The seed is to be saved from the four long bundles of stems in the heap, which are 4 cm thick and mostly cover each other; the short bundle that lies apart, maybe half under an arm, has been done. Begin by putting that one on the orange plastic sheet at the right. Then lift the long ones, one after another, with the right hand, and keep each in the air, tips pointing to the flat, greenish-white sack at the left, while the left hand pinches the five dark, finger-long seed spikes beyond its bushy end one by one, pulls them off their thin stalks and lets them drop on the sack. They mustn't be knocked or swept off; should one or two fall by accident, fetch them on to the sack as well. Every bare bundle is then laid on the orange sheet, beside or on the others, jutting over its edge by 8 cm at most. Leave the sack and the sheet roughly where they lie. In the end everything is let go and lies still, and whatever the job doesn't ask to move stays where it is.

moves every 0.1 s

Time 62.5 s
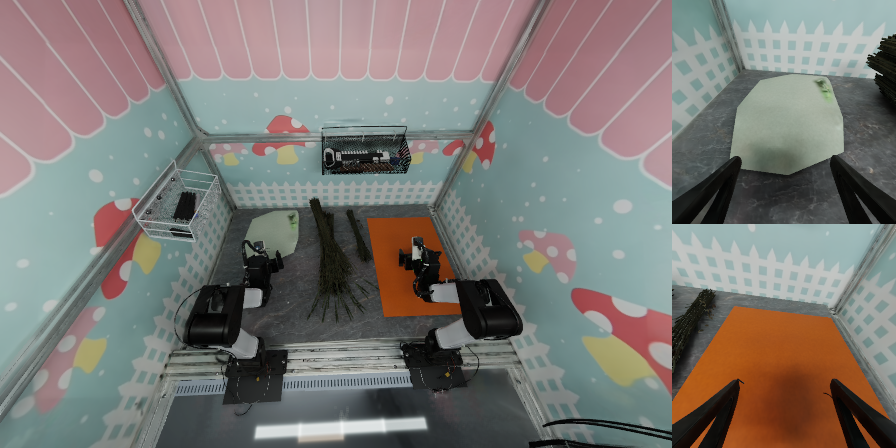C551 R588700380504535594599485501093 L431703375483539591598498519093

R488499508495499500500
R475498517491498501500
R466495525488498501500
R476496520491500501500
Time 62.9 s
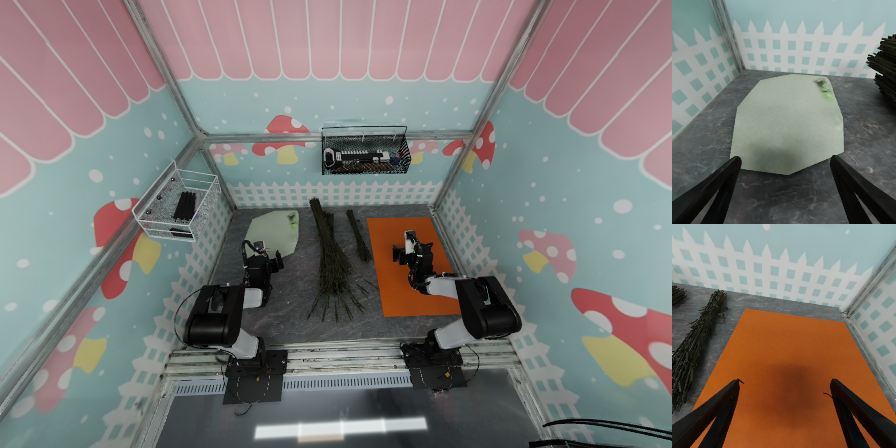C551 R580697386499539592599485507093 L431703375483539591598498519093

R480505515487502501500
R478511514484503501500
R470507521483502501500
R477503516488502501500
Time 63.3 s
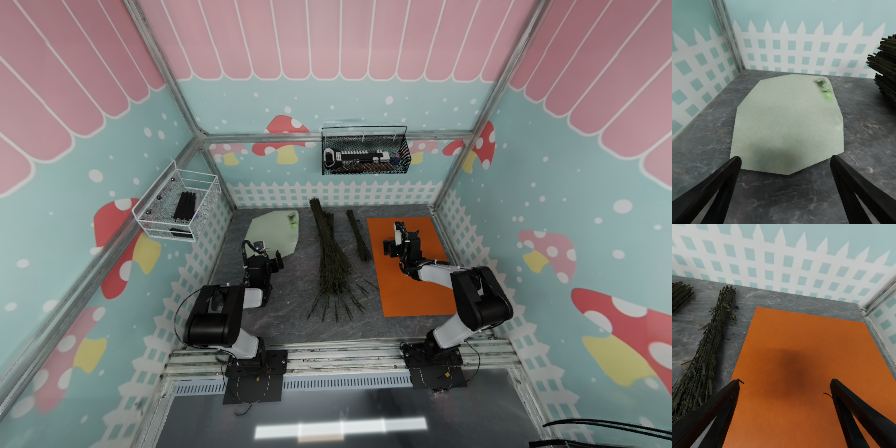C551 R570698393497550586599488511093 L431703375483539591598498519093

R480505514487502500493
R479510513484502500493
R469507520483501500500
R476504514487501501500
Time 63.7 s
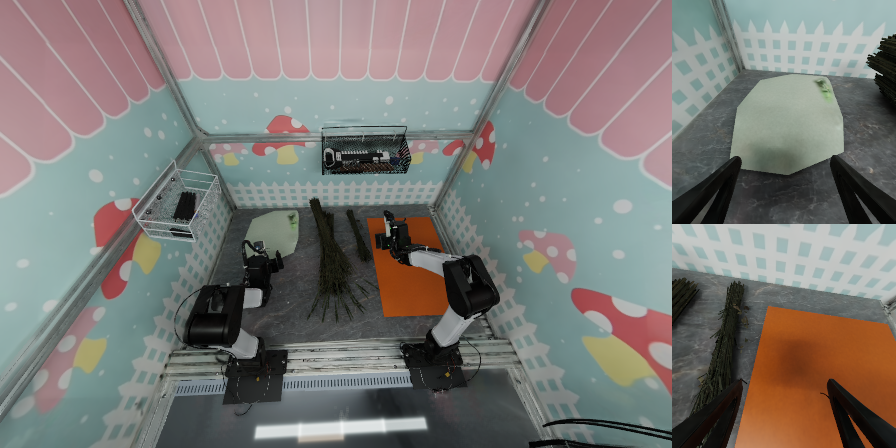C551 R561698400495561579599490513087 L431703375483539591598498519093

R478507512487501500493
R477511512485501500493
R469510519483501500500
R475506512487500500500
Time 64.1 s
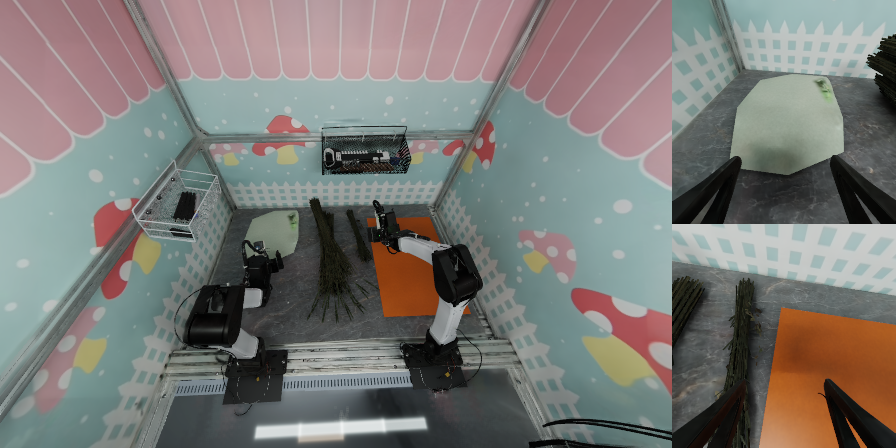C551 R553699407494569572598492515080 L431703375483539591598498519093

R476506509486500500492
R475509509484500500492
R468509516484499501500
R473510509486499501500
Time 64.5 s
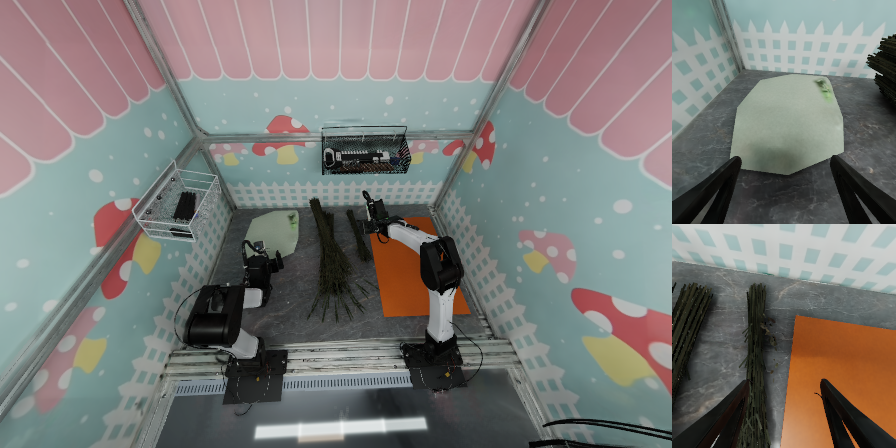C551 R544700414493576564598494517073 L431703375483539591598498519093

R479511502486499500493
R483510500487500500493
R483508503488500500500
R484508501489500500500
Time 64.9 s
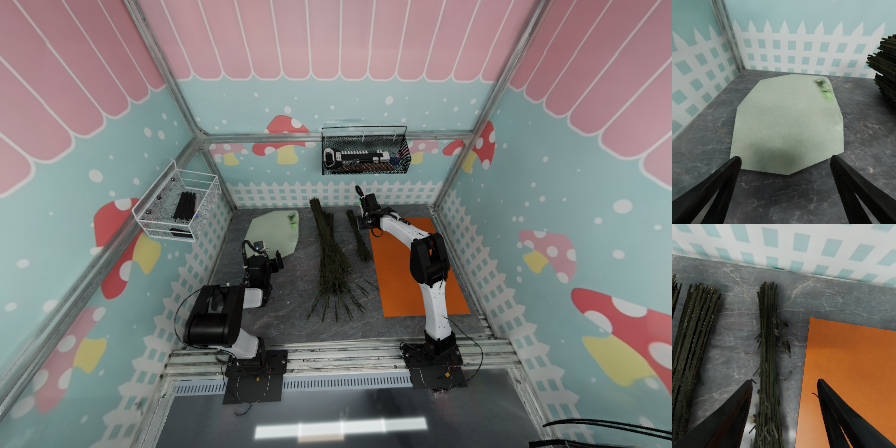C551 R538701418492582557598497518066 L431703375483539591598498519093

R487508498490499500500
R490508497491500500500
R491507497492500500500
R490506498493500500500
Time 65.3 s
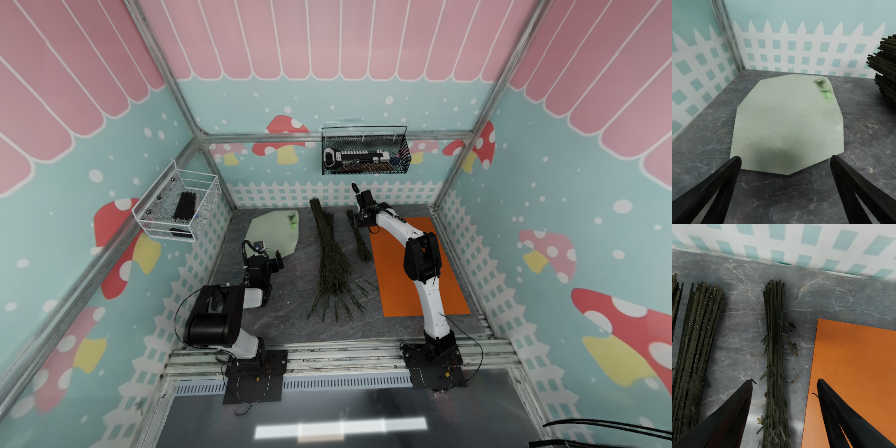C551 R535701419492585552598498519066 L431703375483539591598498519093

R490506498494500500500
R490506498494499500500
R493506497495500500500
R495505496495500500500
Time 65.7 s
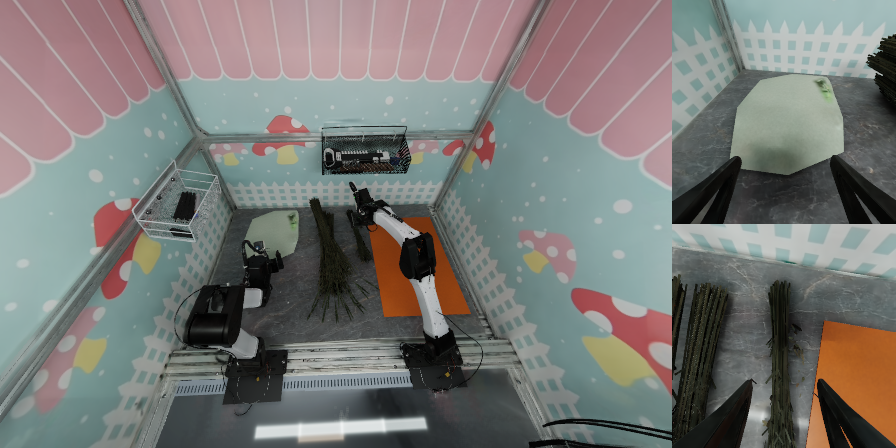C551 R533702420491586550598499519066 L431703375483539591598498519093

R497505495496500500500
R497504496
R497504497
R497503497
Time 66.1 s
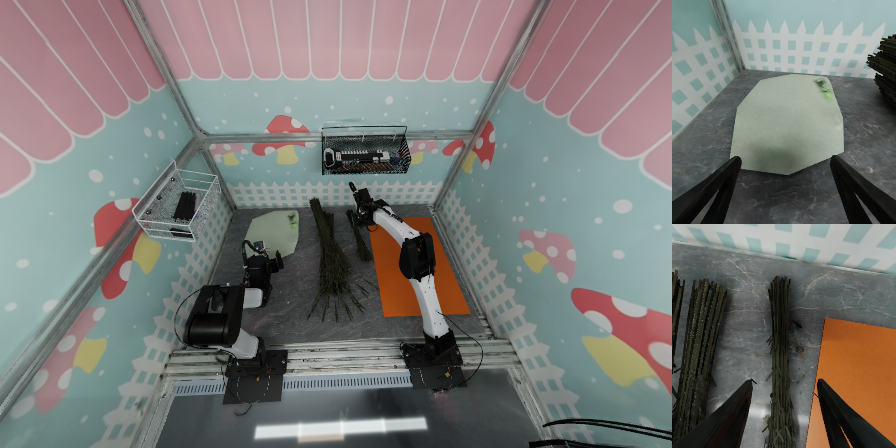C551 R533702419491587548598499519066 L431703375483539591598498519093

R497503498
R497502499
hold
hold
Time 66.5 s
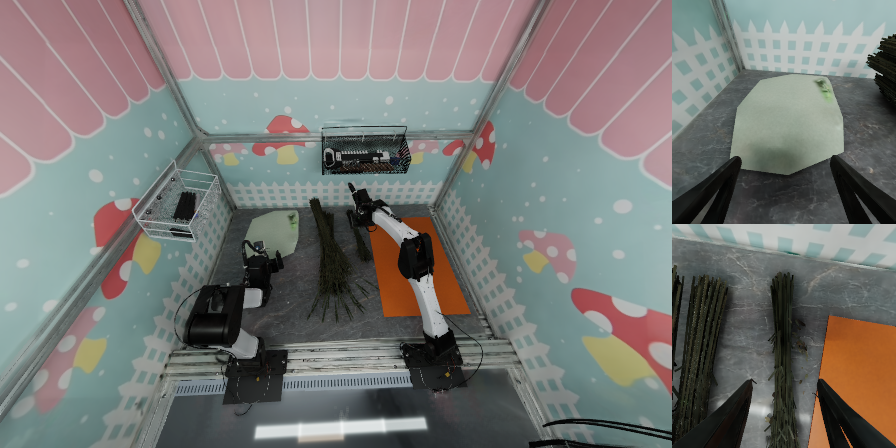C551 R532703419491588547598499520066 L431703375483539591598498519093

hold
hold
R499514500
R498526500500499500500
R497530500
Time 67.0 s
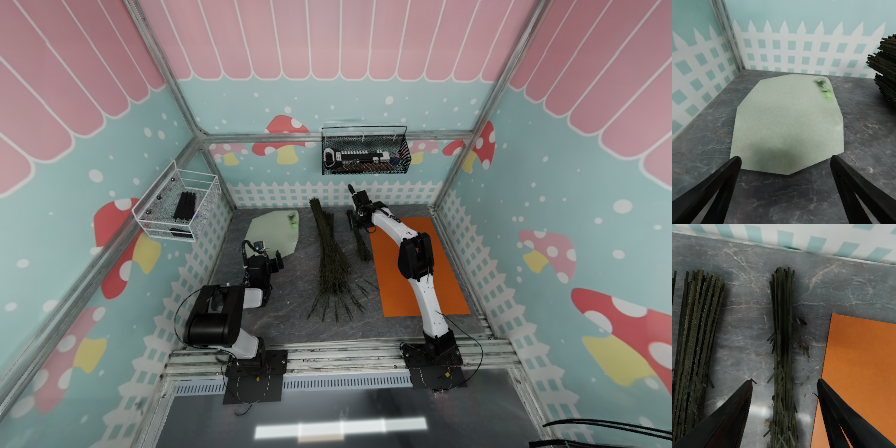C551 R532707418491589546598499520066 L431703375483539591598498519093

R497529500501498500492
R497525503502499501492
R498523503502499501495
R498515504
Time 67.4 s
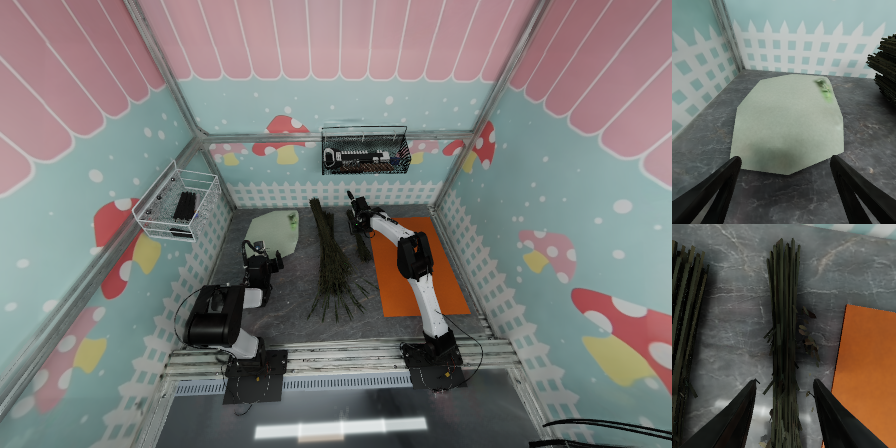C551 R532714418491589545598500520058 L431703375483539591598498519093

R498514503502499501493
R499514502502499500494
R500516501
R501517500
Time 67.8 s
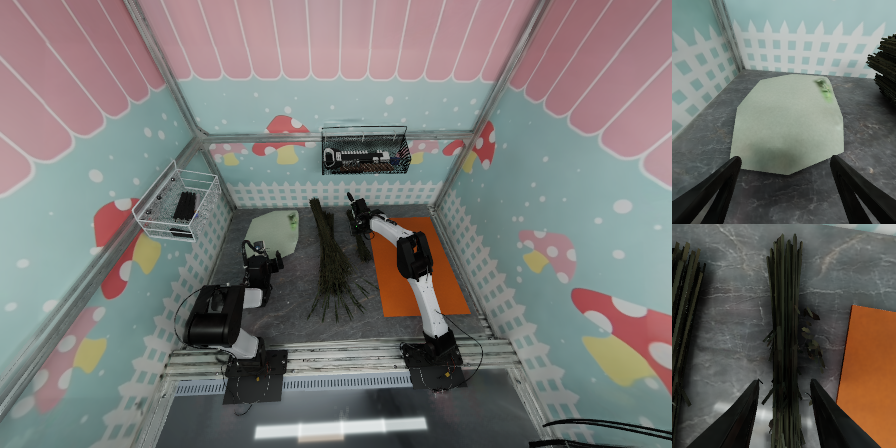C551 R532717419490588547598500520052 L431703375483539591598498519093

R500517500
R501517500
R500515500
R501512499
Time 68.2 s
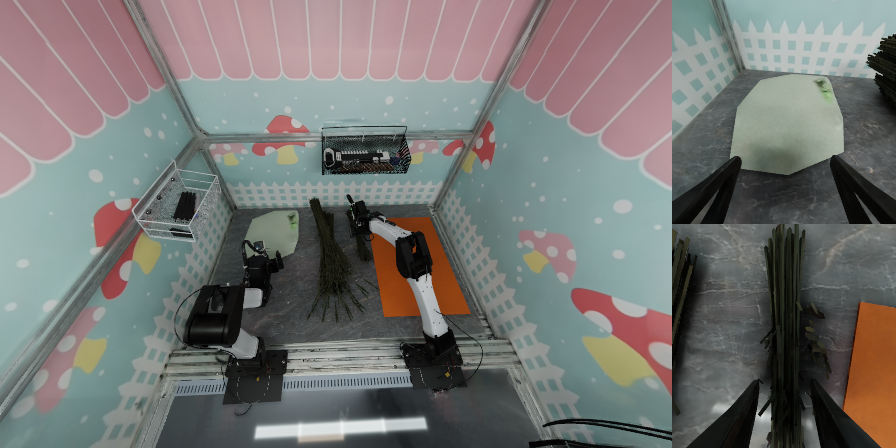C551 R532720419490588547598500520052 L431703375483539591598498519093

R501509499
R501508499
R501507499
R501507499
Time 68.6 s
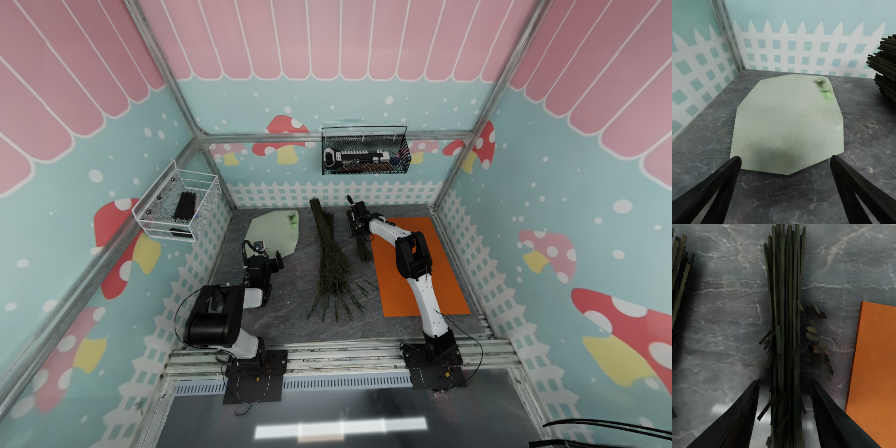C551 R532721419490588547598500520052 L431703375483539591598498519093

R501506498
R501503499
hold
hold
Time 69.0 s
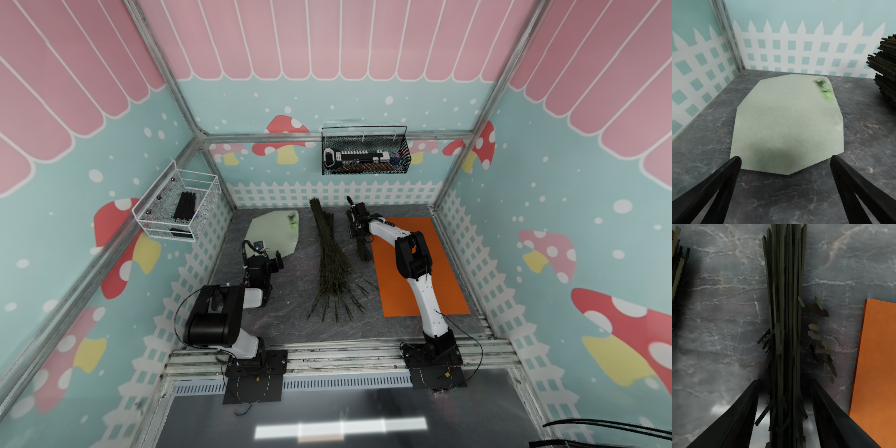C551 R532722419490588547598500520052 L431703375483539591598498519093

R501500499500500499460
R501501499499500499460
R501501499499500499467
R501500498499500500473
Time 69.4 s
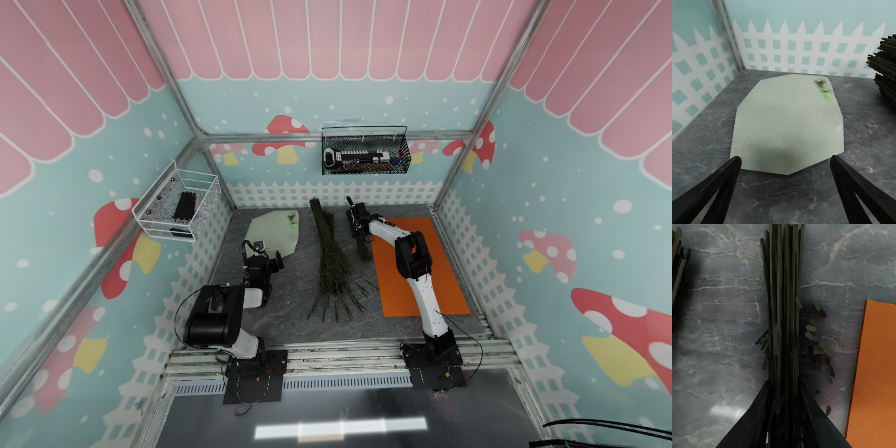C551 R532722419490587548598500521027 L431703375483539591598498519093

R501500498499500500474
R501501498499500500474
R501490498
R501481498
R501471499
R501462499
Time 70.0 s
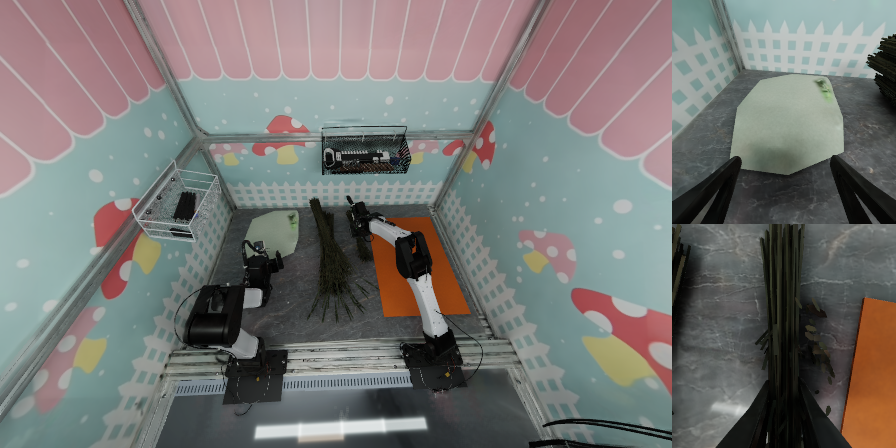C551 R532721418491588546598499521027 L431703375483539591598498519093

R499465501
R499470504503500501490
R498475504503500502490
R497475506505500502490
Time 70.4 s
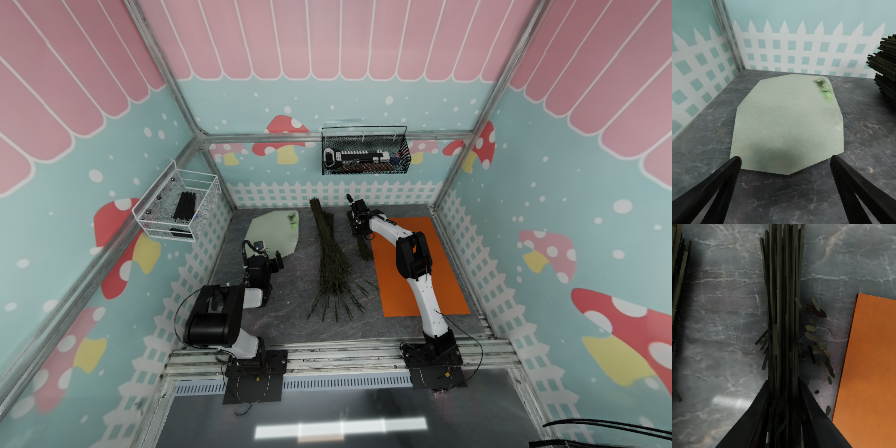C551 R533718416493590542598498521027 L431703375483539591598498519093

R497475508506500503490
R496475509506500503490
R496475509506500503490
R496476509506500503490
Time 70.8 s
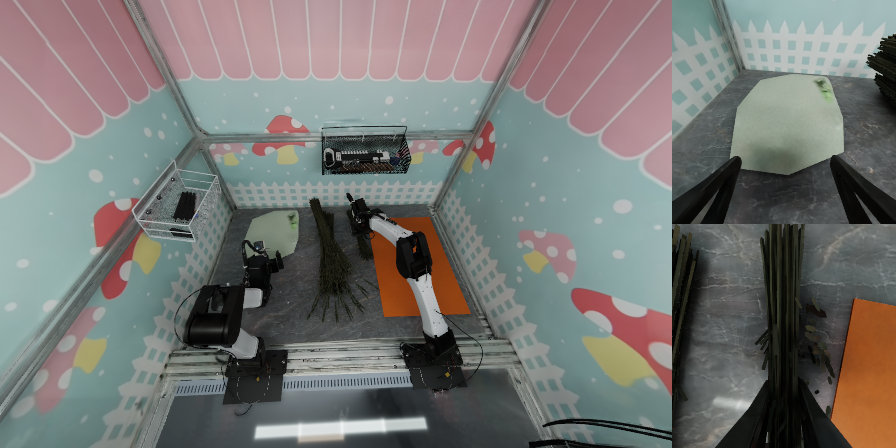C551 R532716418492590544598499521027 L431703375483539591598498519093

R498481505504500502490
R499487503503500502490
R499493502
hold
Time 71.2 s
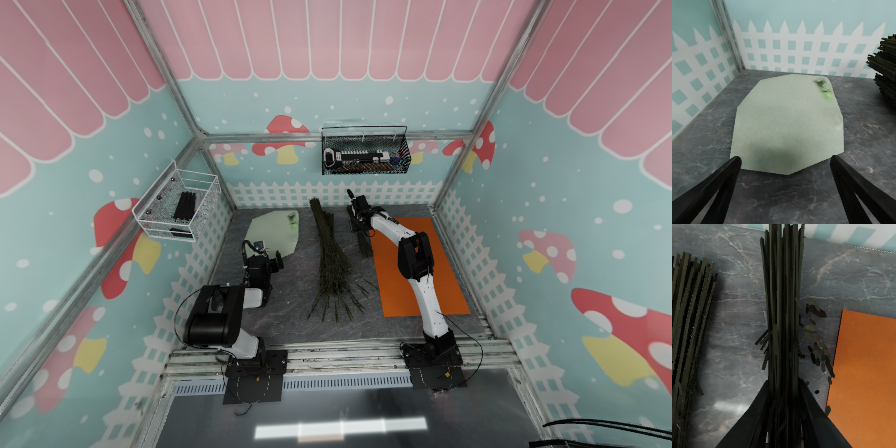C551 R532711419490588547598500521027 L431703375483539591598498519093

R500503501
R500504500
R500504500
R501504500
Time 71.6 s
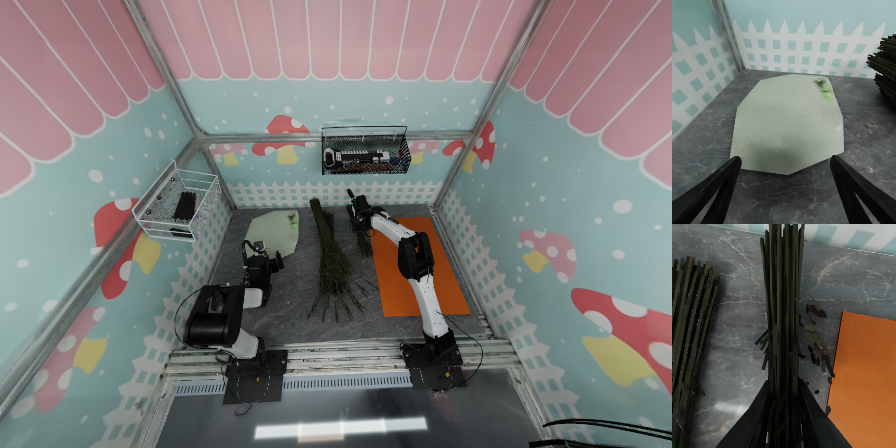C551 R531711419490588547598500521027 L431703375483539591598498519093

R501504499
R501504499
R501504499
R501505499
R501504499
R515504496499501499490
R530504494499502499490
R543500492
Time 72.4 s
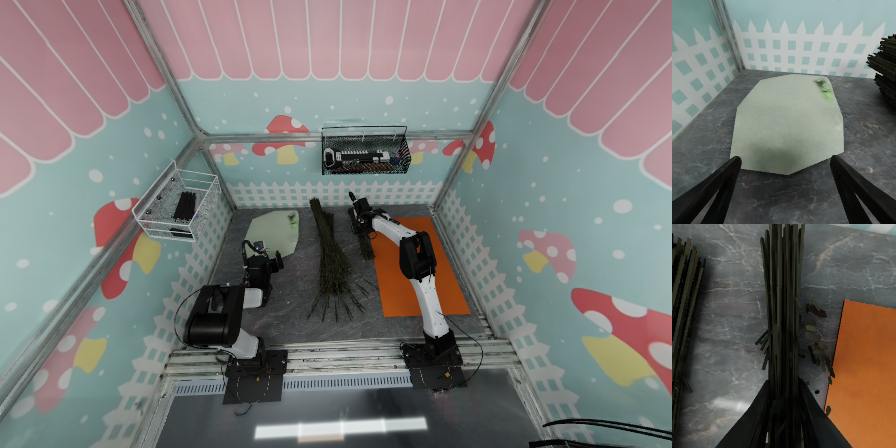C551 R536715416491589544598499521027 L431703375483539591598498519093

R534490499502503500490
R532483503504502502490
R531484502505502502490
R536490495503501501490
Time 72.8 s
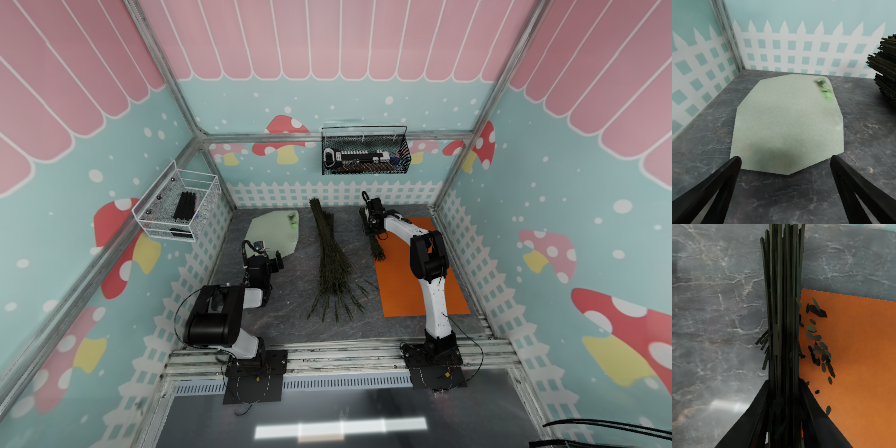C551 R547713415493589546599499517028 L431703375483539591598498519093

R527493497
R531493499
R533492499502501500490
R538493494
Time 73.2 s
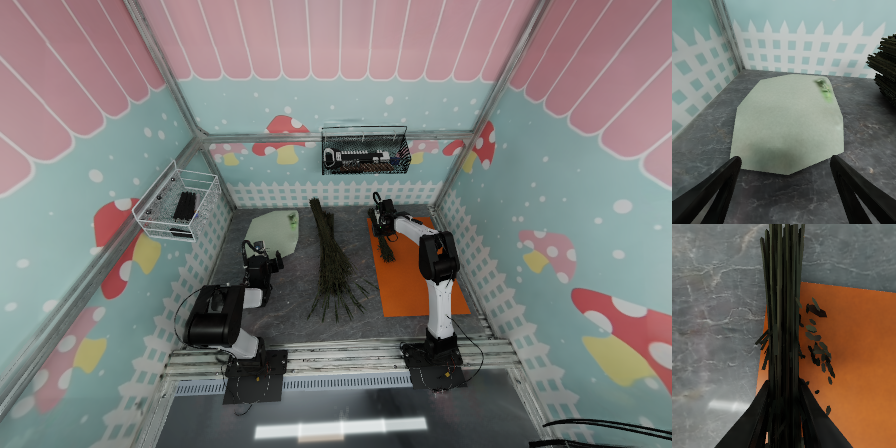C551 R560713413494589546599499514028 L431703375483539591598498519093

R528492497
R530492497502501501490
R532493496
R537495493501501501490
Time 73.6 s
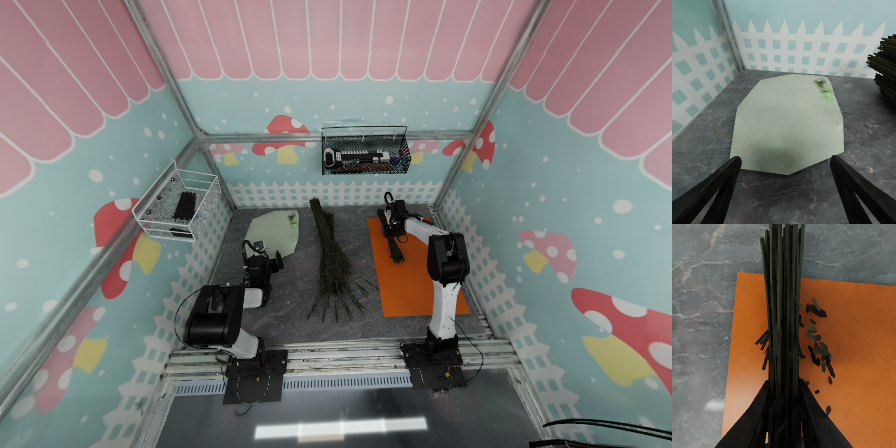C551 R571712411495589546599500512028 L431703375483539591598498519093

R528494496
R530493497
R531494495502500500490
R536495492
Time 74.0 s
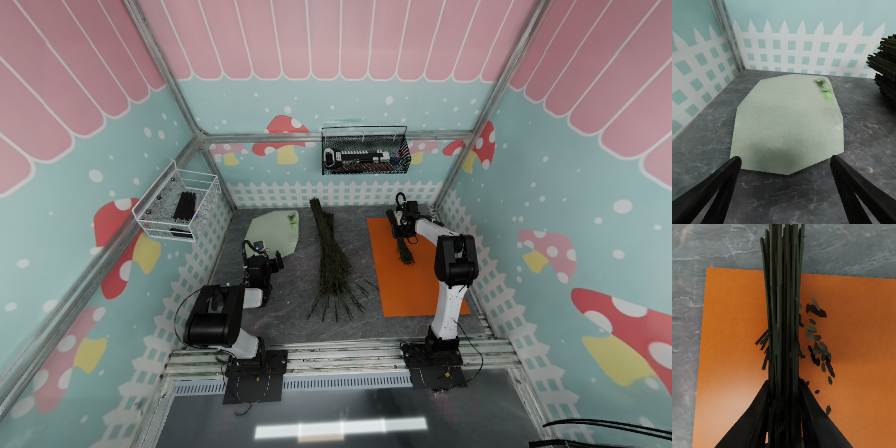C551 R582711409496588546600500509028 L431703375483539591598498519093

R528495495
R531494496501501500490
R531495495
R536496492501500501490
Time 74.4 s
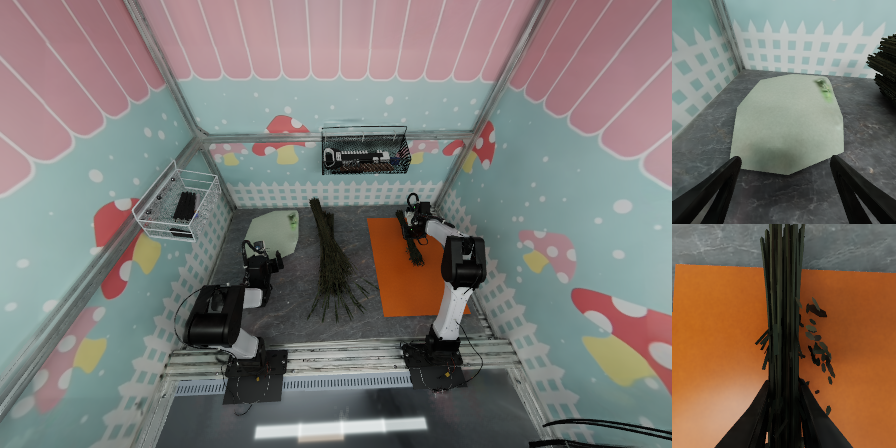C551 R593711408497588547600500507028 L431703375483539591598498519093

R527496494
R530496494501500501490
R530496494501500501490
R535496492
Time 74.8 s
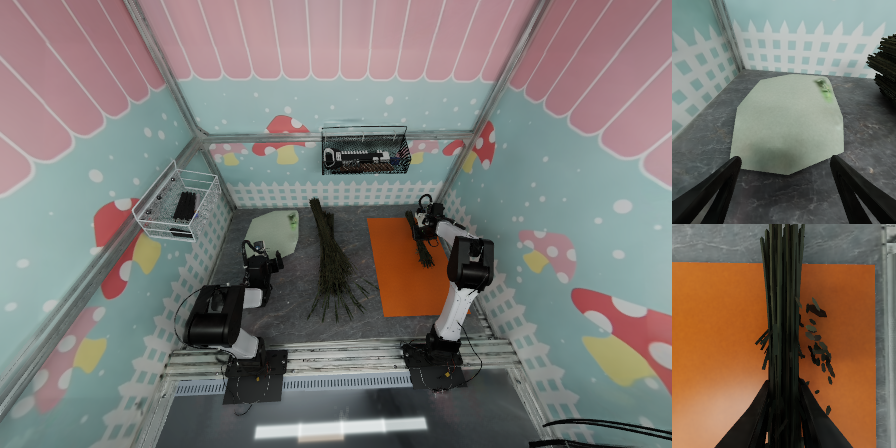C551 R603710406498588547600500504028 L431703375483539591598498519093

R527496493
R529496493500500500490
R529496493500500501490
R530496492
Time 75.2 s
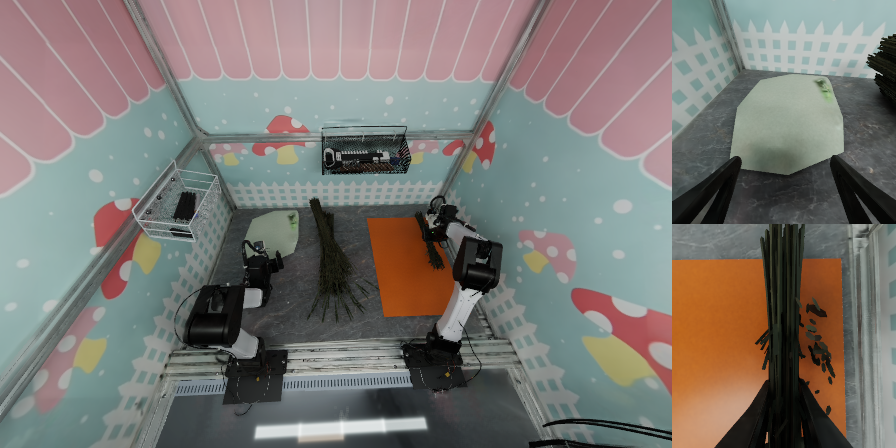C551 R616710404499588548600500502028 L431703375483539591598498519093

R526496493
R514503496
R500509500
R491515503500497501490
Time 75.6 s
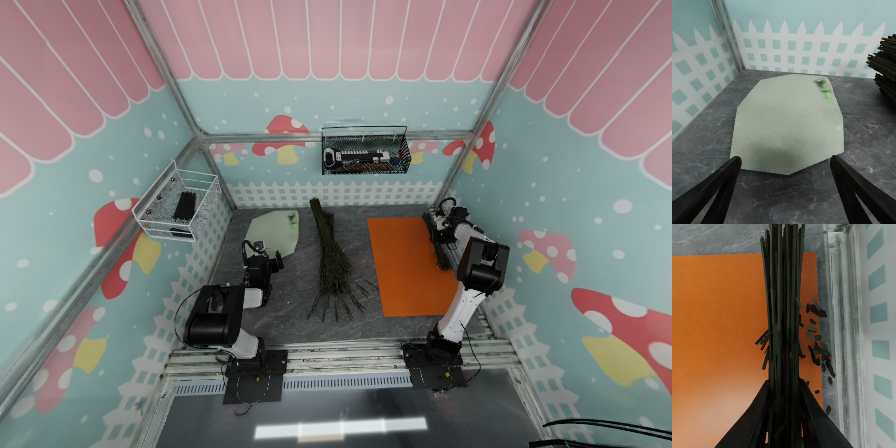C551 R623710402501587549600499500028 L431703375483539591598498519093

R491520502
R491524500
R492524500498499502490
R494522501498499502490
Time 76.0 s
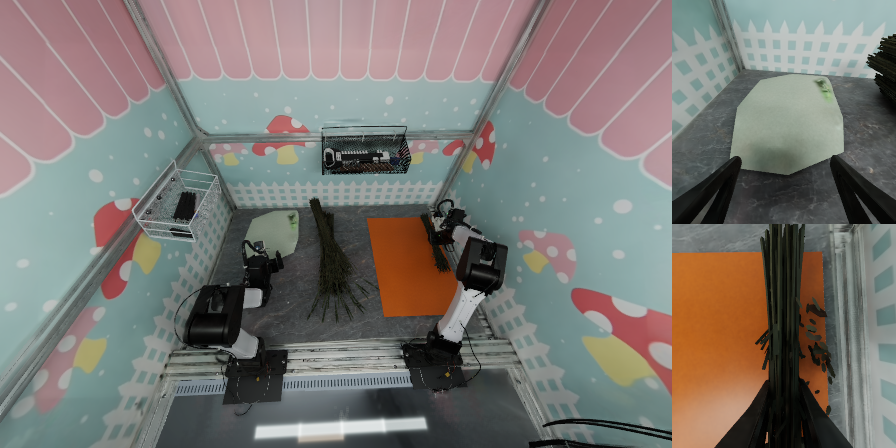C551 R622712403501586550600499501028 L431703375483539591598498519093

R493523501497500502490
R493525499496500502490
R492527498496500502490
R493525497496500502490
